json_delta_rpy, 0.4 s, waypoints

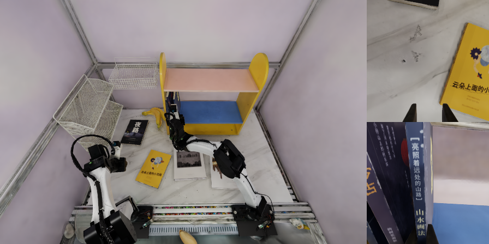R 498 85 237, 100 -2 1, -2 -100 9, 6. L 214 363 136, 48 -9 -87, 0 -99 11, 22. Camera -117 50 893, 63 -1 -78, -1 -100 0

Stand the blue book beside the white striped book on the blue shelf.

{"right": {"position": {"x": 3.2, "y": -3.3, "z": -9.3}, "rotation": {"roll": -0.4, "pitch": 0.3, "yaw": -0.4}, "grip": 0.00}, "left": {"position": {"x": 0.0, "y": 0.0, "z": -0.1}, "rotation": {"roll": 0.0, "pitch": 0.1, "yaw": 0.1}}}
